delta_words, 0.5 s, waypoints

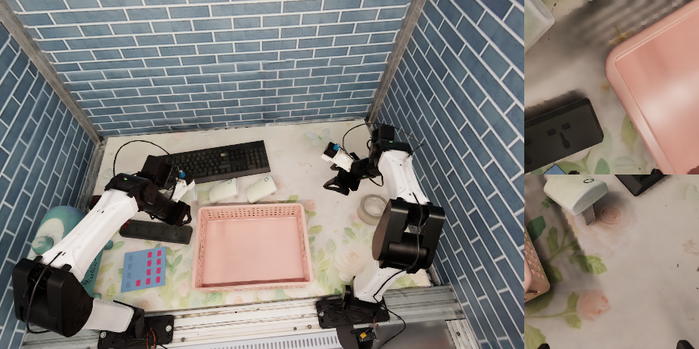R 209 744 500, -61 75 28, 42 0 91, 73. L -245 763 373, 25 95 16, 88 -16 -44, 41. Camera 904, -1 82 57, 100 1 0

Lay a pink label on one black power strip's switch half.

R right 0 close 1 L left 70 down 27 near 55 tipnear 8 ccw 17 tipleft 7 close 8
